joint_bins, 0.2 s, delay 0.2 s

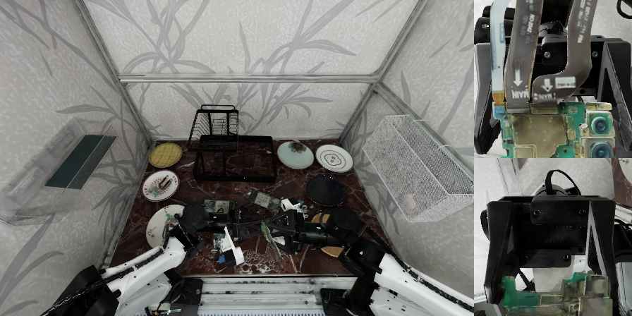R joints 46 54 30 16 -41 96, 136 -2 266, 5 99 -10, -21 -9 -97, 77. L joints -35 62 20 51 56 71, 151 27 261, -3 -100 8, -21 -7 -98, 60. Camera -42 80 795, 64 4 -77, 6 -100 0

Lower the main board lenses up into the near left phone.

128 127 129 126 127 127 210 128 126 127 127 128 128 144
